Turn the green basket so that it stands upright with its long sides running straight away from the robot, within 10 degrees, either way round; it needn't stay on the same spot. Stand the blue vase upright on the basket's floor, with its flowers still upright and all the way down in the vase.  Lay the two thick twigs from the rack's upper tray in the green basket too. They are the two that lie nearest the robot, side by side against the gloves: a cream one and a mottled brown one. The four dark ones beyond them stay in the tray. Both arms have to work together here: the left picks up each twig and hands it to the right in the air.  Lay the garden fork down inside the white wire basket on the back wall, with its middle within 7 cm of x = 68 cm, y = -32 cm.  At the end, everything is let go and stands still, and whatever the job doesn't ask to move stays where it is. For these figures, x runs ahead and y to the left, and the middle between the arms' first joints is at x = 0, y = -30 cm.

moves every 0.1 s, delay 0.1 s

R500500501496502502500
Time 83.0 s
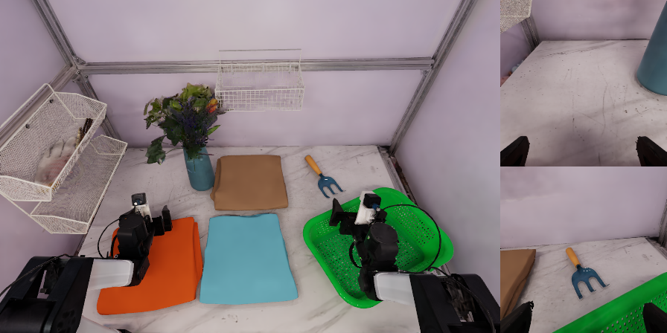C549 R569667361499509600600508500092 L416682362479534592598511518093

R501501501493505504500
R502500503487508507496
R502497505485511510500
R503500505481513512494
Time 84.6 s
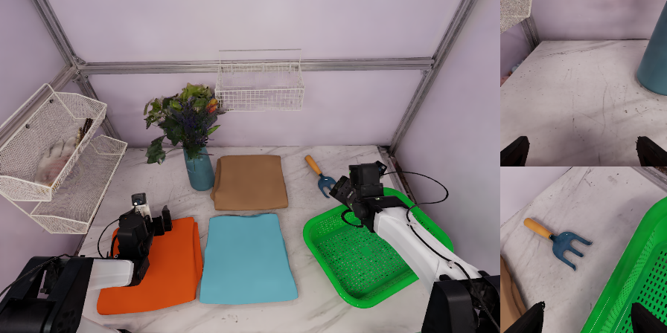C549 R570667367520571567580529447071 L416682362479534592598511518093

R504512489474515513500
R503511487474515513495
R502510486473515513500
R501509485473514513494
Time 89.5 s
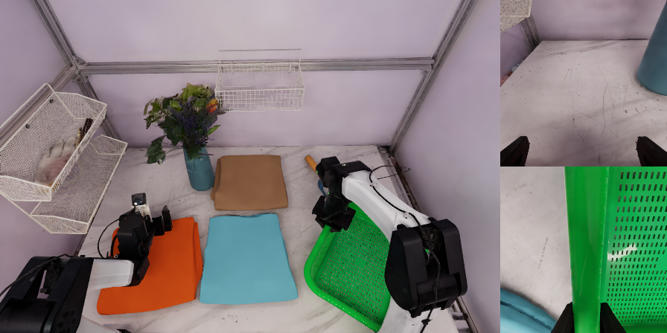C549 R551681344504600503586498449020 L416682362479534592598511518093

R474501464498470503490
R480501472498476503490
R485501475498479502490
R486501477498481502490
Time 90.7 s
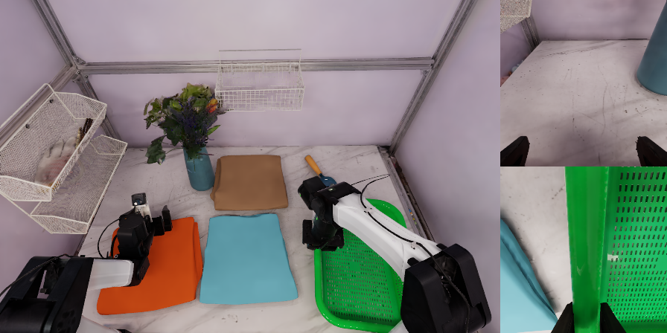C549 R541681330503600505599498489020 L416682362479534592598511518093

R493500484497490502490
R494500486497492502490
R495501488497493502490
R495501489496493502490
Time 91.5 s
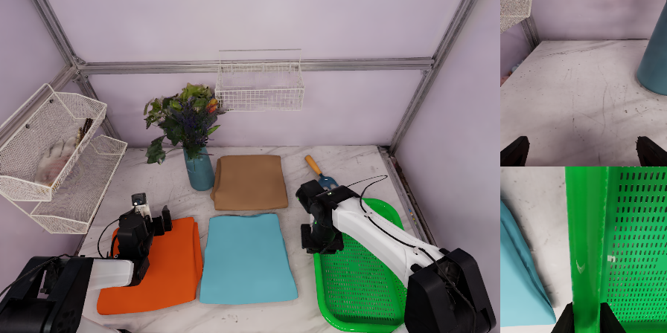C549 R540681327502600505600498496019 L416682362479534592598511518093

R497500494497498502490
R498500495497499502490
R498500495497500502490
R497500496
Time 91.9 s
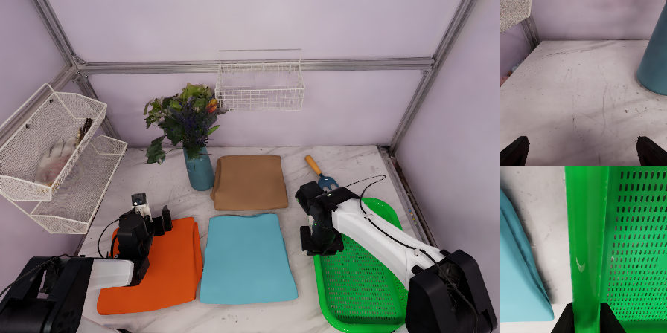C549 R540681326502600504600498499019 L416682362479534592598511518093

R497500497
R498500497
R498500498
R498500498
R498500498
R498500498
R498500498
R498500498
R498500498
R498500499
R498500499
R498500499
hold
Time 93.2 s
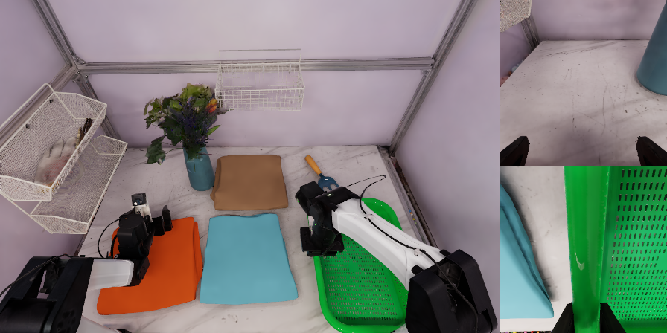C549 R540681326501600503600499500019 L416682362479534592598511518093

hold
hold
hold
R499500501500501501523
R499500501500501501523
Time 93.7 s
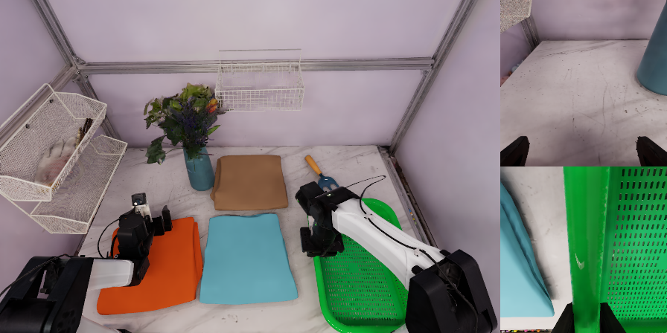C549 R539681325499600501600501499022 L416682362479534592598511518093

R503500505503500497517
R513500512508499491500
R516499514509499490500
R516499514509498490500
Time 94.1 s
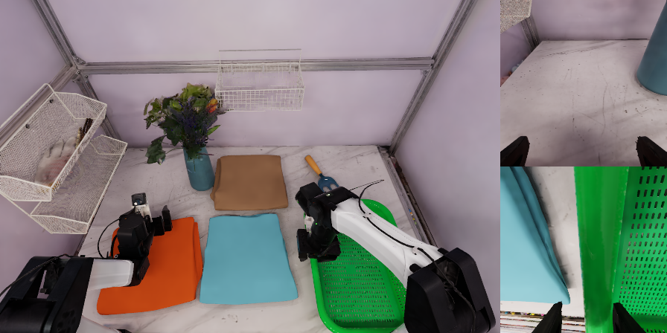C549 R535681322491599495600509497041 L416682362479534592598511518093

R516481515509498490500
R515462514509498491500
R520457525510496492500
R527462532510494493500
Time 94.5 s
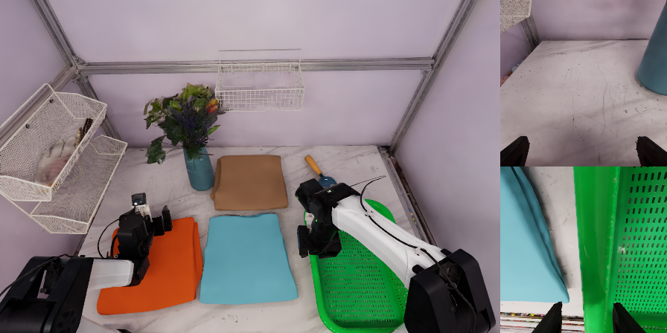C549 R535677325492600498600508498041 L416682362479534592598511518093

R534473533508493492500
R538486536507491492495
R536494539507489492495
R536498542508488493500
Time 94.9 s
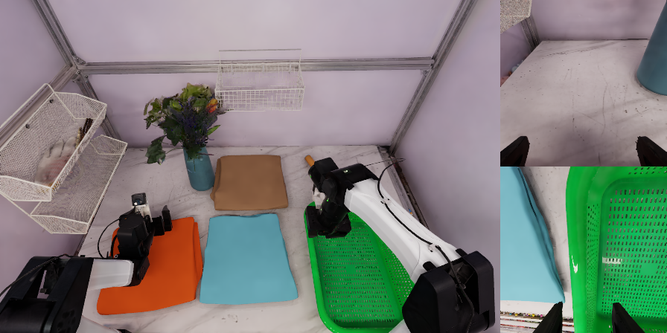C549 R542668334491599505600509501038 L416682362479534592598511518093

R527498533508490493500
R525496536509489494500
R526495540510489494500
R530495548511489494500
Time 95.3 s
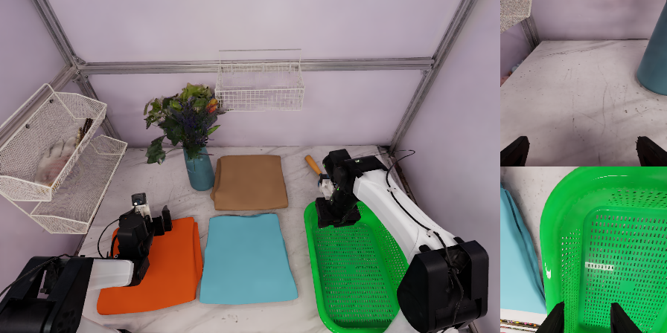C549 R548669343491599508599509509037 L416682362479534592598511518093

R527497538509492494500
R525497537509491495494
R525496539509490495494
R528495547511489496500
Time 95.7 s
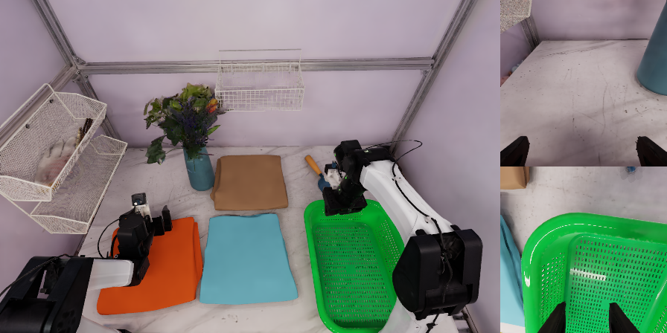C549 R555669353490599513598508516033 L416682362479534592598511518093

R525497537509492495500
R525497536509491495500
R525496537509490496500
R529495545510489496500
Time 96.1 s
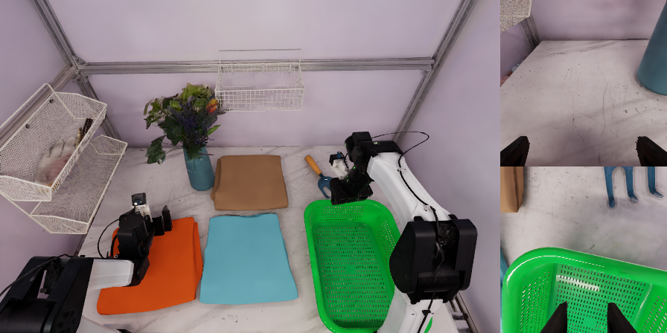C549 R561669363487597518597508523032 L416682362479534592598511518093

R526497534507492495500
R525499534507492495494
R524498536507491496494
R528497543509490496500
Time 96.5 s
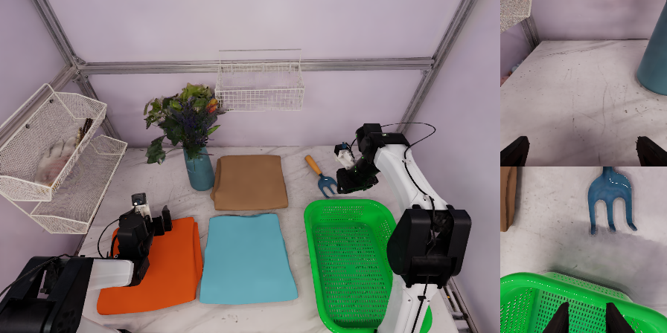C549 R567669373485596524595508530028 L416682362479534592598511518093

R525499531506493496500
R524508527505494495500
R521515527504493495500
R522520534505493496500
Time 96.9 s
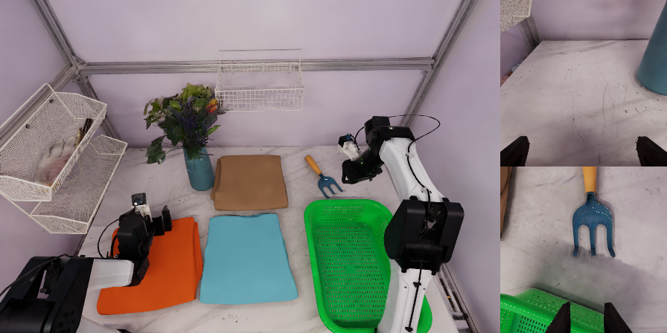C549 R572670383482594528593507536026 L416682362479534592598511518093

R520530531504494495500
R518532524504496495500
R513529518504497495500
R510525516504498495500
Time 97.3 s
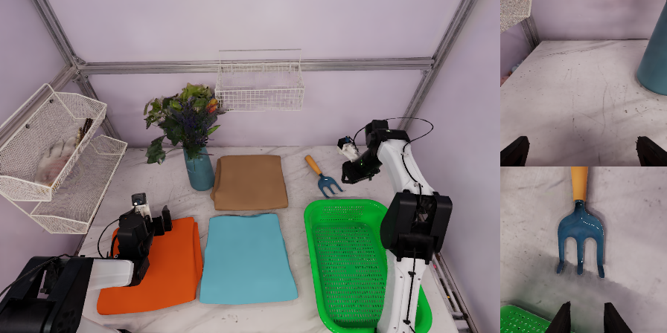C549 R575679390480594528591508541026 L416682362479534592598511518093

R510522515504499495500
R511521513503500495500
R510519511502500495500
R510517510502500494500
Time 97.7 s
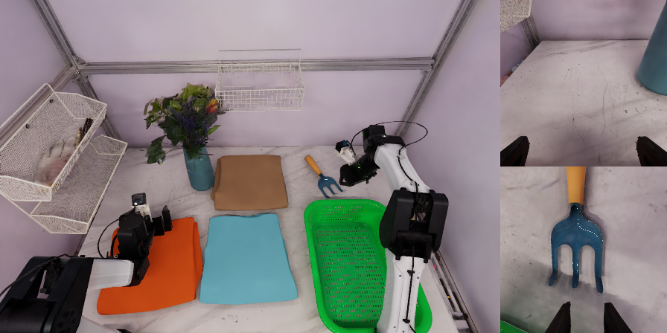C549 R575685392479593530591507542026 L416682362479534592598511518093

R510516508502500494500
R510516507501500494500
R510516507501500494500
R510515508501500494500
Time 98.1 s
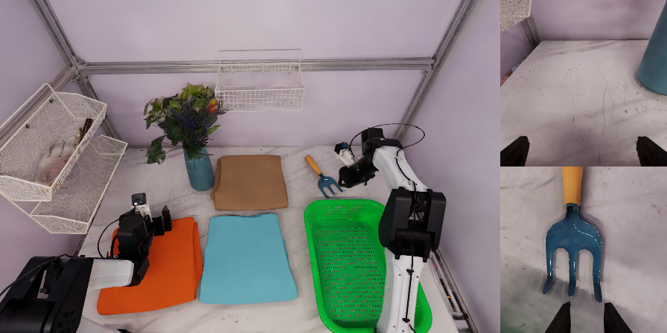C549 R576688393479593530591507542026 L416682362479534592598511518093

R510513506501500494500
R510511505501500494500
R510509504501500494500
R509507504501500494500
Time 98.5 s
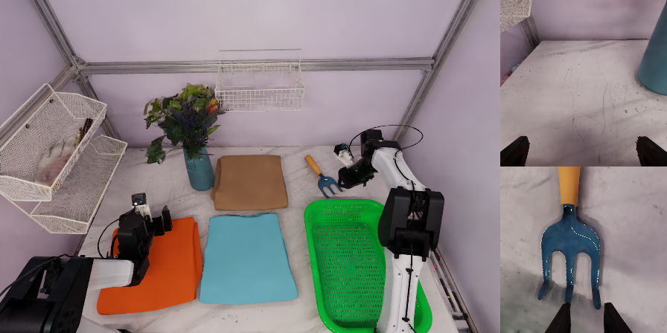C549 R576690394479593531591507542026 L416682362479534592598511518093

R509507504501500495500
R509506504500500495500
R509506503500500495500
R508505502500500495500
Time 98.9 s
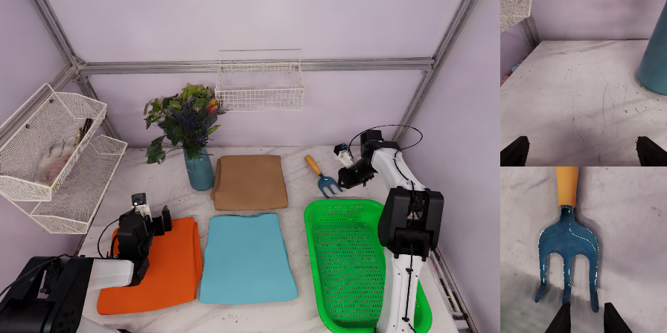C549 R576691394480593531591505542026 L416682362479534592598511518093

R506500502501500497500
R504497502
R502497502
R501497501
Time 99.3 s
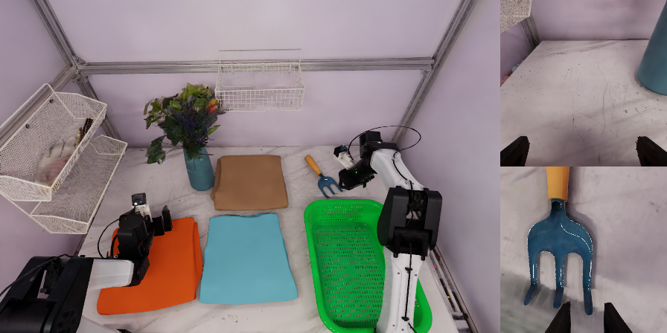C549 R578692395483594531590503543026 L416682362479534592598511518093

R501497501
R501497501
R500497501
R500497501
R499497501
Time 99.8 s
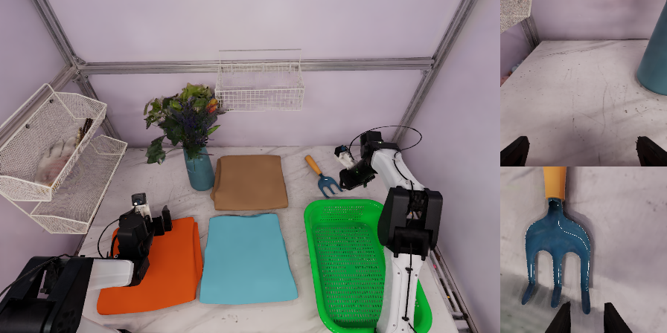C549 R578692395483594531591502542026 L416682362479534592598511518093

R499498500
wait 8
R498507500
R498515501
R497520501
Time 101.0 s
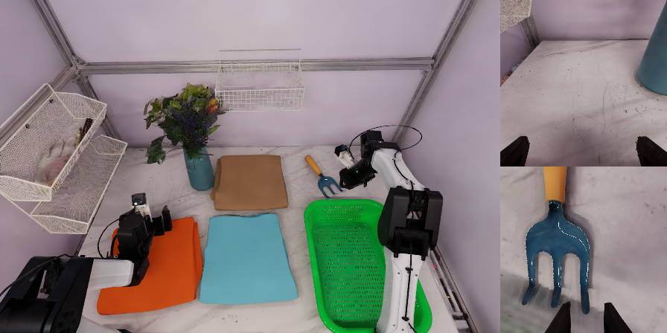C549 R578692395483593531591502542026 L416682362479534592598511518093

R497524501
R497523502
R496521503
R497518503
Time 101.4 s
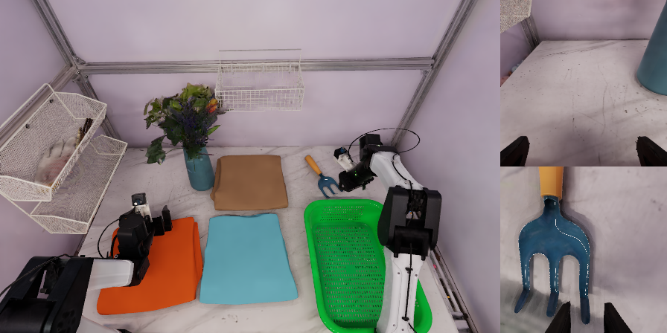C549 R578695395483593532591502542026 L416682362479534592598511518093

R497519502
R497521500
R496522500
R496523499
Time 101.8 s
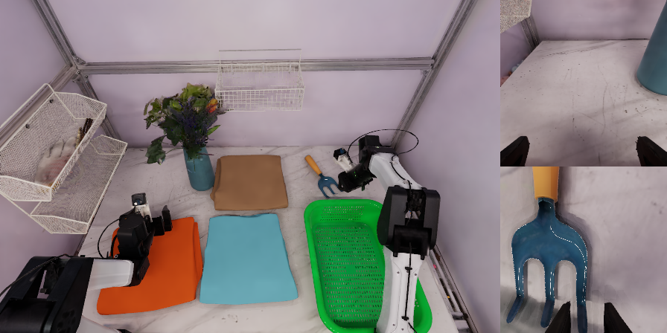C549 R578697396483593533591501542026 L416682362479534592598511518093

R496520500
R497517499
R497515499
R497514499
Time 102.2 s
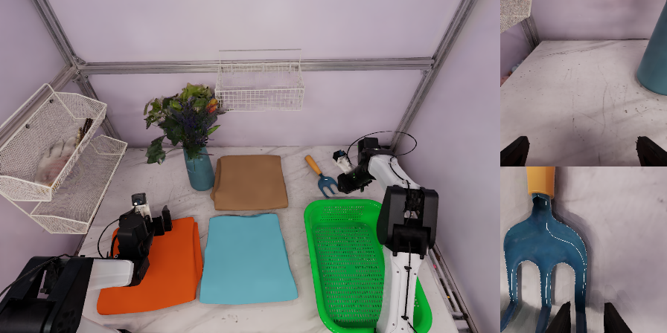C549 R578699396483593533591501542026 L416682362479534592598511518093

R497514498
R497514498
R498512497
R498508498
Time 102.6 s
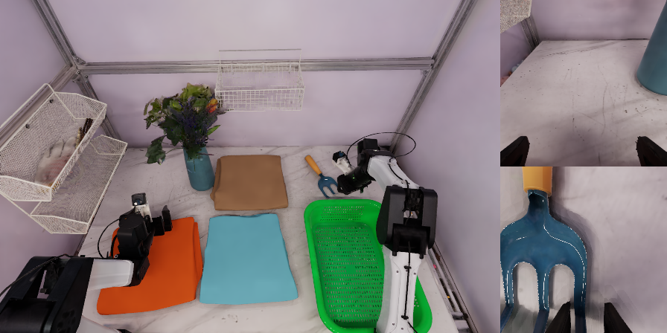C549 R578701396483593532591502542026 L416682362479534592598511518093

R498503499
R498503499
R498503498
R498503498
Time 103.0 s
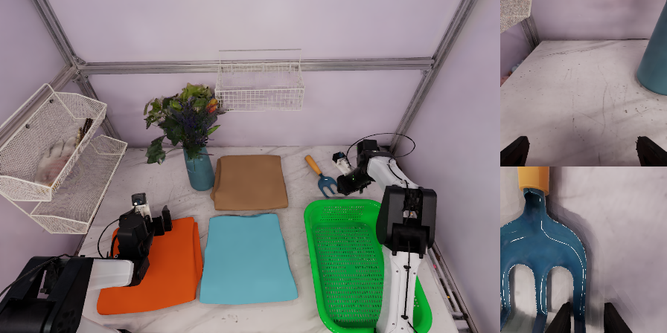C549 R579702396483593532591502542026 L416682362479534592598511518093

R498503498
R499503498
R499503498
R499503498
R499503498
R499503498
R499503498499500499474
R500502499499500499474
R500502498499500499489
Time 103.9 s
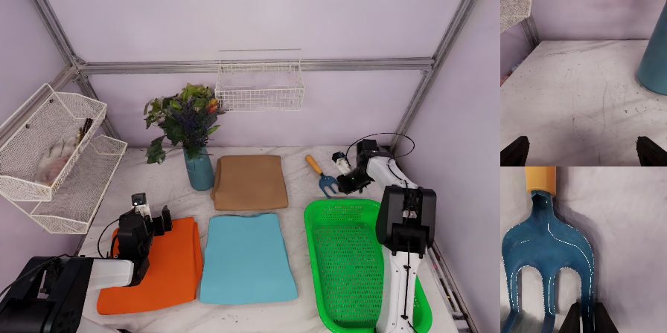C549 R578702397483593533591502542010 L416682362479534592598511518093

R502501498499500499491
R502501498499500499491
R502502498499500499491
R502502498
R502502498
R503483500503500499491
R503465502507500499491
R503443504512500498491
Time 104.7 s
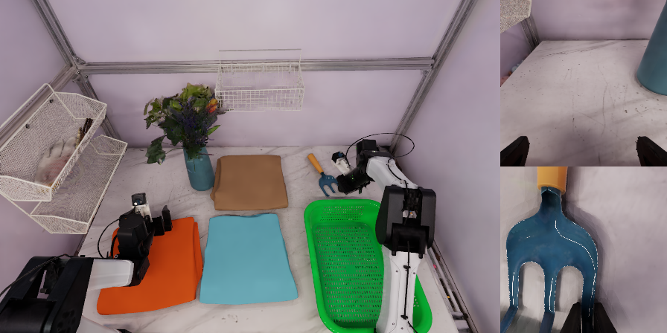C549 R578702397482593533591502542010 L416682362479534592598511518093

R503420506517500498491
R503422509517500498491
R503430514517500498491
R501423512520499497491
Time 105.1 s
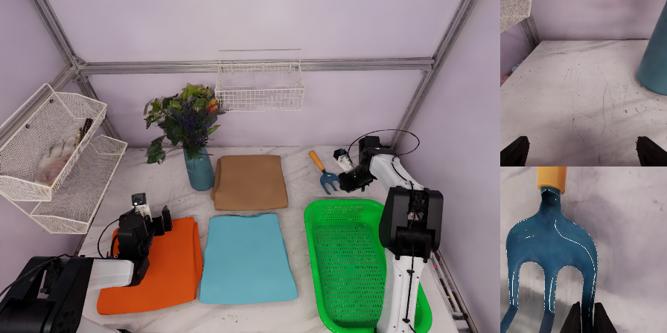C549 R578694395483592535591500542010 L416682362479534592598511518093

R499414509522498496491
R500418508521499497491
R501426511520499497491
R496425501521497494491
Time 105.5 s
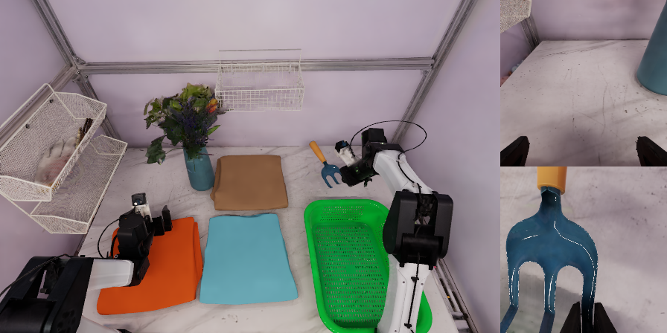C549 R576682395485589542591495542010 L416682362479534592598511518093

R491422489523494490491
R491427491522495491491
R496429504522496494491
R496424503525495491491
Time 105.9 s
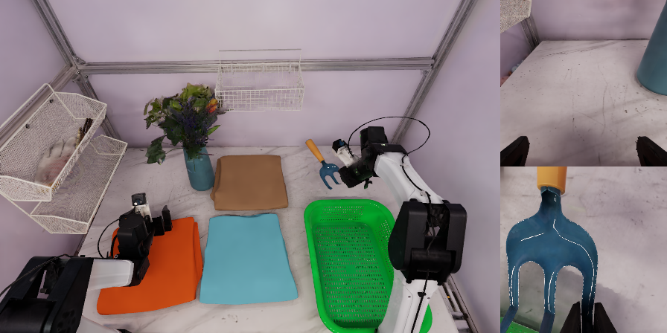C549 R572673389488587547588487546010 L416682362479534592598511518093

R491423488526494488491
R493429488523495489491
R487413486528493488491
R494425499525496492491
